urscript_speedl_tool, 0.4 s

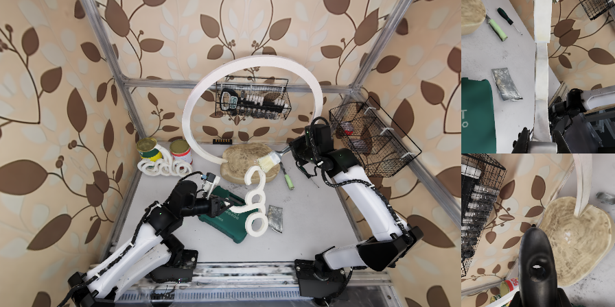R 276 552 529, -13 59 80, 47 75 -48, 25. L 21 649 322, 91 32 28, 42 -74 -52, 17. Camera 909, 3 75 66, 100 -4 0

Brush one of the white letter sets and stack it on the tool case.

speedl(in_tool([0.000, 0.000, 0.000, 0.00, 0.00, 0.00]), a=5) # right
rq_move(198) # right
speedl(in_tool([-0.002, 0.005, 0.000, -0.02, -0.01, 0.00]), a=5) # left
rq_move(255) # left
